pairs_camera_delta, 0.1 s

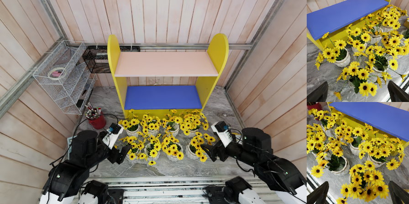R 252 171 591, -51 -10 86, 79 -46 41, 94. L -140 174 586, 49 -14 86, 80 46 -39, 93. Camera 802, 0 -64 -77

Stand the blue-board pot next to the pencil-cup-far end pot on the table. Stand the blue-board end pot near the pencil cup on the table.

R: position x=+2 y=+0 z=-3 rotation rx=-0.3 ry=+0.6 rz=-1.1 grip=+1 | L: position x=+0 y=+3 z=-2 rotation rx=-1.1 ry=-0.3 rz=+1.3 grip=+1
